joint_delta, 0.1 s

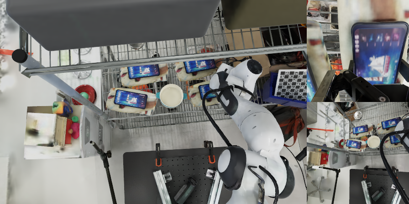R joints -28 50 12 -92 0 136 -120, 639 -167 56, -3 18 -98, -98 -18 0, 79. Camera 339 165 1311, 19 0 -98, -1 -100 0

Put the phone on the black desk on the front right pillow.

R498498502500502498500459
